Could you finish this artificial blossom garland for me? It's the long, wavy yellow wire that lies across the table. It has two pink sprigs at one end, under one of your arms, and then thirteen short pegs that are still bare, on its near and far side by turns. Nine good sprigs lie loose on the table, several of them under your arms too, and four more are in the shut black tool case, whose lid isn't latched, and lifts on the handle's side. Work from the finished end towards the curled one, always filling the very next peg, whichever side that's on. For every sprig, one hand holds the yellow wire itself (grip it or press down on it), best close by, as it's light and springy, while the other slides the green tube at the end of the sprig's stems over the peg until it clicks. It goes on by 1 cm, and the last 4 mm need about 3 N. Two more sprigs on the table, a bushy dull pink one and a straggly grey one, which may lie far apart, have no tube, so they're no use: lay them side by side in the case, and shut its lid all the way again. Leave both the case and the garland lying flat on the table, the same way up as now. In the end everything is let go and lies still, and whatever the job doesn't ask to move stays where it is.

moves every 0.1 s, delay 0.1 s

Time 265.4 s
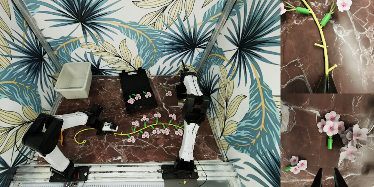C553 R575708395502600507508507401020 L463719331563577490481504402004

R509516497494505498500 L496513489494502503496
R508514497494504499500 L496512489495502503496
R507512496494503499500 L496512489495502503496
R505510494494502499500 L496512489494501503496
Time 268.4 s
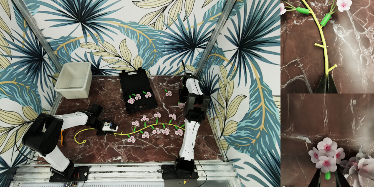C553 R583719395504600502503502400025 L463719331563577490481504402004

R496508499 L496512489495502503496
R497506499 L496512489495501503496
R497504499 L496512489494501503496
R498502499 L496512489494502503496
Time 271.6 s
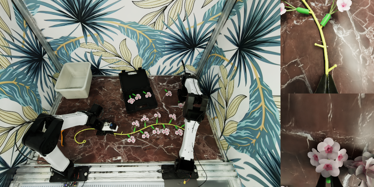C553 R581719396503600502505501400009 L463719331563577490481504402004

R488455480503496498500 L496512489495501503496
R480459471506493497500 L496512489494502503496
R473458470511490496500 L496512489494502503496
R482462491514492496500 L496512489494502503496
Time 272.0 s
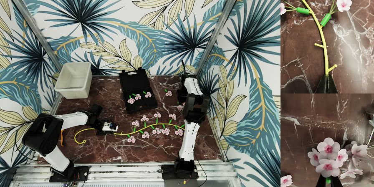C553 R574712385502600497511497401009 L463719331564577490481504402004

R482471499517491496500 L496512489495501503496
R480482498517490496500 L496512489495501503496
R473487487516488496500 L496512489495502503496
R478481497515490496500 L496512489494502503496
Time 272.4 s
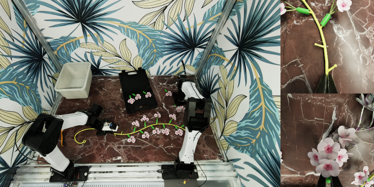C553 R566710377503600505521505402009 L463719331564577490481504402004

R478476502518490497500 L496512489494501503496
R477478502519490497500 L496512489494502503496
R472483490518488497500 L496512489494502503496
R477482496516490497500 L496512489495502503496
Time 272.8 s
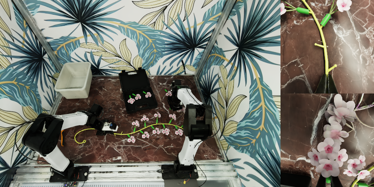C553 R557709371502599515532514406009 L463719331564577490481504402004

R477480501518490498500 L496512489495502503496
R476481501518490498500 L496512489495501503496
R470483494518488499500 L496512489494501503496
R476481499516491499500 L496512489494502503496
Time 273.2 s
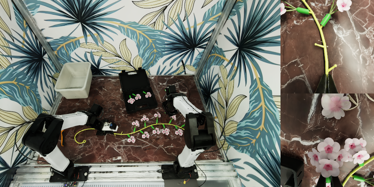C553 R549709365499597523542522412009 L463719331564577490481504402004

R476480502517491500500 L496512489495502503496
R473481502518491500500 L496512489495502503496
R465483496518489500500 L496512489495501503496
R474482501516492501500 L496512489494502503496
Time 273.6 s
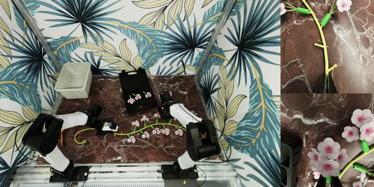C553 R537709358494594532554530422009 L463719331564577490481504402004

R474481505516493502500 L496512489494502503496
R471481505517492503500 L496512489494502503496
R463483500518490503500 L496512489495501503496
R471482503515493503500 L496512489495501503496
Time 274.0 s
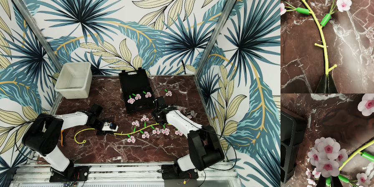C553 R527709353488591539563537432009 L463719331564577490481504402004

R472480506516494504500 L496512489494502503496
R469480507517494505500 L496512489494502503496
R461481502518491506500 L496512489494502503496
R469480506515494506500 L496512489495501503496
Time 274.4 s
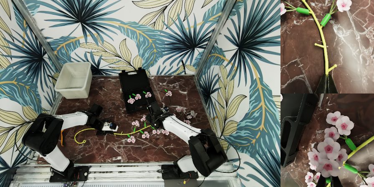C553 R517709349480588543570544443009 L463719331564577490481504402004

R469478509516494507500 L496512489495501503496
R465477508516493507500 L496512489495502503496
R457479503517490508500 L496512489494502503496
R452479502517489509500 L496512489494502503496
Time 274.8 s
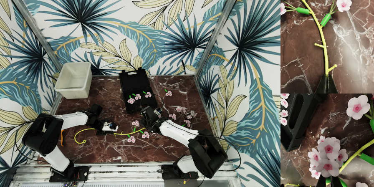C553 R507708345472584547574550455009 L463719331564577490481504402004

R453480503517489510500 L496512489494502503496
R453481504517490510500 L496512489494502503496
R452488506516489510500 L496512489495502503496
R452494509515490510500 L496512489495501503496
